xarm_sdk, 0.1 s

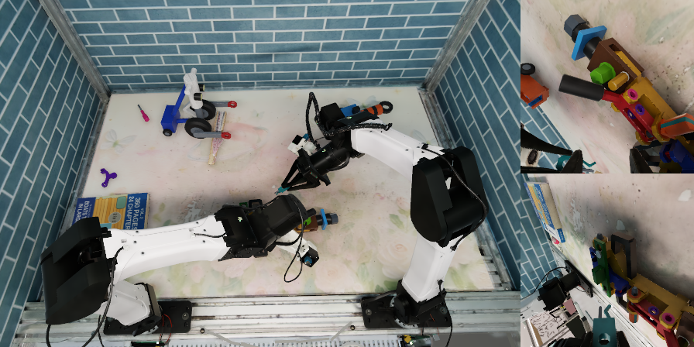R 286 -38 124, -26 76 -60, -3 -62 -78, 16. L 200 -27 116, 51 -38 -77, -50 60 -63, 36. Camera -100 31 833, 51 0 -86, -2 -100 -1
right.set_servo_cartesian([286.0, -38.4, 124.4, -127.4, 10.5, 10.8])
right.set_gripper_position(151)
left.set_servo_cartesian([200.3, -27.2, 115.7, -140.8, 6.8, -134.5])
left.set_gripper_position(338)

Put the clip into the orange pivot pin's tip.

right.set_servo_cartesian([269.9, -53.3, 115.9, -131.0, 13.5, 18.4])
right.set_gripper_position(0)
left.set_servo_cartesian([190.1, -14.7, 106.3, -151.4, 19.2, -140.3])
left.set_gripper_position(345)
